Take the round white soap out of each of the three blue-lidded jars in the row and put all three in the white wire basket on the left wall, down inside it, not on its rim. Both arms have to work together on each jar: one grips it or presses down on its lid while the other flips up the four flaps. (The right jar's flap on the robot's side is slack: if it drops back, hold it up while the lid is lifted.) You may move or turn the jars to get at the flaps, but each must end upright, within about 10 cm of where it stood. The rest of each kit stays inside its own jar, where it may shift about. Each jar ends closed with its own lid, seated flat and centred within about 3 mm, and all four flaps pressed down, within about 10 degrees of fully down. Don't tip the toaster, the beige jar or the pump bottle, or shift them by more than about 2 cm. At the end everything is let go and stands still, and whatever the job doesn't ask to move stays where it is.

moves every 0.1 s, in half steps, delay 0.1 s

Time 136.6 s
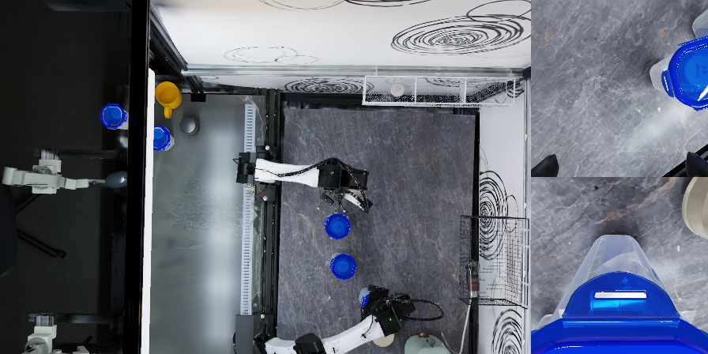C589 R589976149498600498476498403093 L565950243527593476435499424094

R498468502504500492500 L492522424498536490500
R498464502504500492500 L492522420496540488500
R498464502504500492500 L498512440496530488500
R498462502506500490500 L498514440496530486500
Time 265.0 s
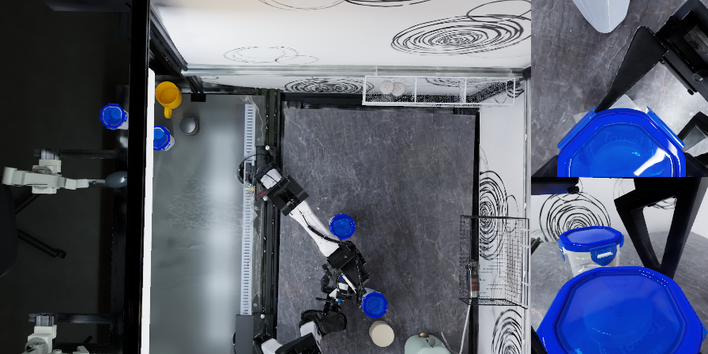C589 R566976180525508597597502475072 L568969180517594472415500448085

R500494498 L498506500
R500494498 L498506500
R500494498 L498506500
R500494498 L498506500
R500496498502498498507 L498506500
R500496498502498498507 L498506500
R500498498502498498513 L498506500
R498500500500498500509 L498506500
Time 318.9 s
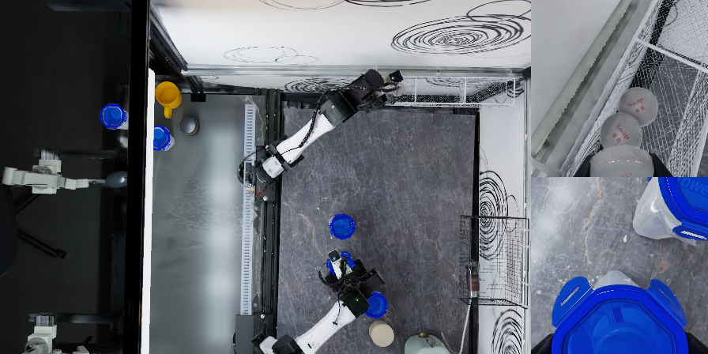C589 R565968180490593535586491550085 L587907323563571531544500410040

R502498500500502500514 L498500500502500500514
R502498500500502500509 L500500500502500500511
R500498500500500500507 L500500500502500500506
L498494500
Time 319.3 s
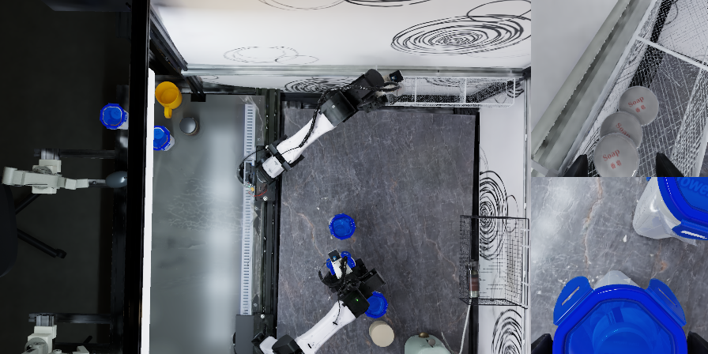C589 R565968180490593535587491549093 L587907323563572530544500410051

L498494500
L500494500
R504498500 L496488498
R508500498500502500500 L494484494504500496500
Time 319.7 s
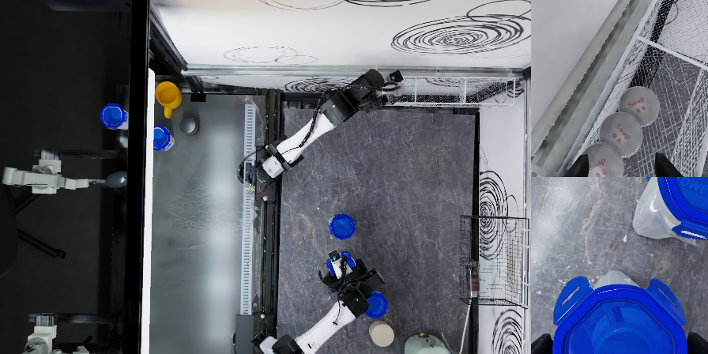C589 R565968180490593535587491549093 L587908323563571530544500410050

R510500500 L488472486506500494500
R512500504 L483462478508502492500
R512498506 L479452471510502490500
R514496508 L479450465510504488500
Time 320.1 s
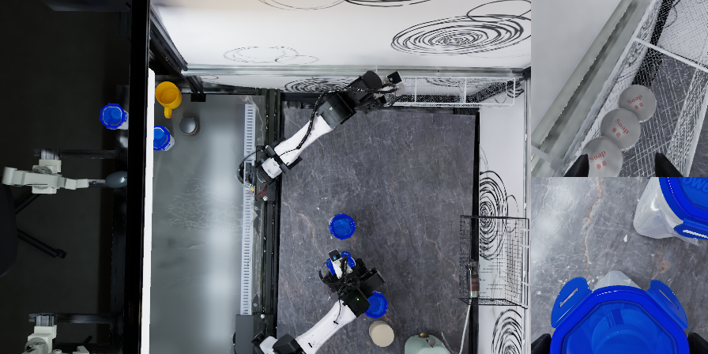C589 R565969181490593535587492549093 L586905322564569532544501410050

R514494508 L477452453508508488500
R514494506 L478452439508510490500
R514494506 L480460428508514492500
R514494504 L484470422506518494500
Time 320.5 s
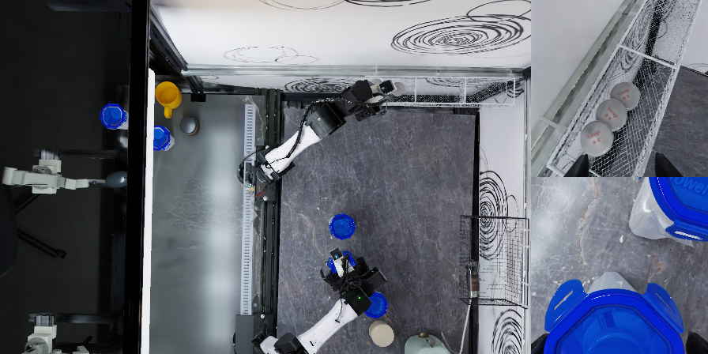C589 R566969182490593535587491549093 L581896314570563533541503409050

R512494504 L484494422502520502500
R508494502 L490508424502524508500
R508494500 L494532420500530514508
R506494500 L492548416499534520508
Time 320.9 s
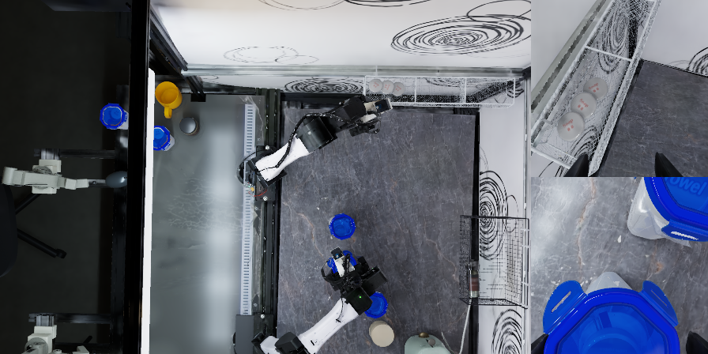C589 R567969182490593535587491549093 L579894302574562527531505405053

R506494500 L492542434498528518505
R502494500 L492542434496530516510
R498494502 L492550432496532518509
R494496502 L492556430497532520505
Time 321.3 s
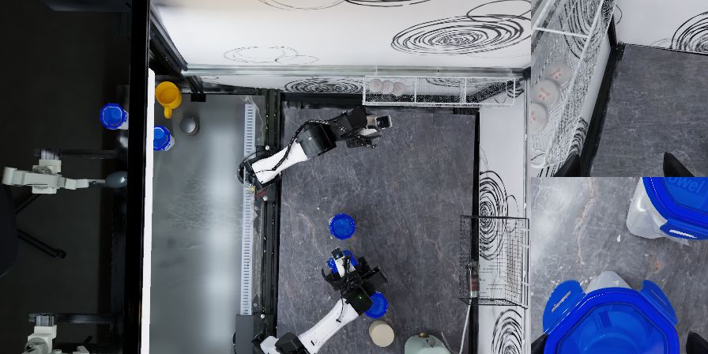C589 R567969182490593535587491549093 L578900294571568518519507402064

R492496500 L492558424497534520510
R490496498 L492562426497536520510
R488496496 L490562430497534520505
R488494496 L488562430498534518509
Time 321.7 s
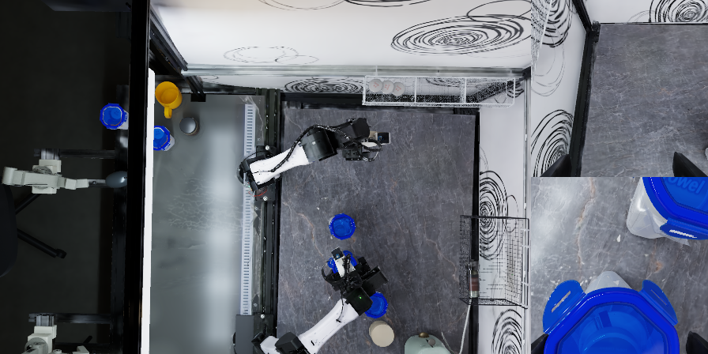C589 R567969182490593535587491549093 L577910283565575507503507400076

R488490496 L488562428498536518509
R488488496502498498500 L488558432498534516505
R488484496 L490554434500536516510
R488478496504498496500 L490556434500536516510
